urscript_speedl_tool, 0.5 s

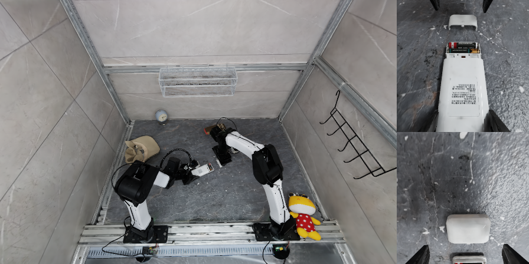R 127 861 484, -2 100 1, 39 2 -92, 77. L -25 890 409, 74 58 34, 42 0 -91, 53. Camera 907, -1 78 63, 100 1 0

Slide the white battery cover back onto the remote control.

speedl(in_tool([-0.001, 0.004, 0.022, 0.01, -0.02, 0.02]), a=5) # right
rq_move(49) # right
speedl(in_tool([0.000, 0.000, 0.000, 0.00, 0.00, 0.00]), a=5) # left
rq_move(150) # left
